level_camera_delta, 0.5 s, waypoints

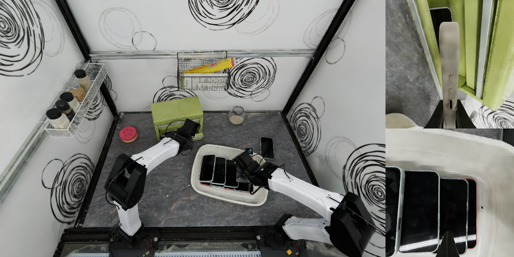R 246 793 380, 7 87 49, 99 -1 -11, 0. L -42 739 562, -4 70 71, -4 -71 70, 12. Camera 887, 0 77 64, 100 0 0

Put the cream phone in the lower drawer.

R499500500499499501500 L480502523502490505488
